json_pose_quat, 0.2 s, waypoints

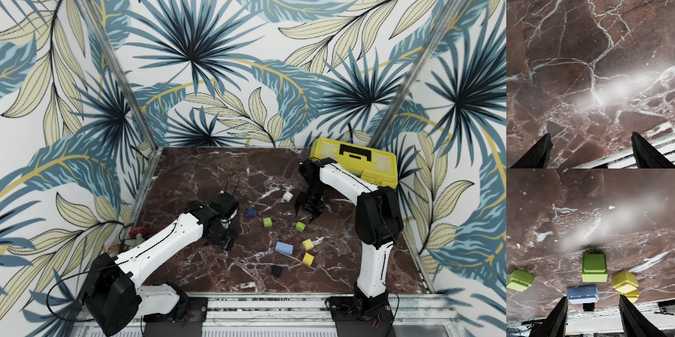R 298 -147 74, -30 19 -94, -49 -87 -2, 51. L 197 164 110, 15 -6 -99, -43 -90 -1, 78. Camera -111 60 885, 63 -1 -78, -1 -100 1
{"right": {"position": [0.298, -0.147, 0.074], "rotation": [0.057, -0.951, 0.250, 0.171], "gripper": 0.051}, "left": {"position": [0.197, 0.164, 0.110], "rotation": [0.013, 0.972, -0.221, 0.078], "gripper": 0.078}}

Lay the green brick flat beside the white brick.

{"right": {"position": [0.296, -0.148, 0.068], "rotation": [0.054, -0.952, 0.244, 0.176], "gripper": 0.052}, "left": {"position": [0.197, 0.163, 0.109], "rotation": [0.016, 0.973, -0.219, 0.077]}}
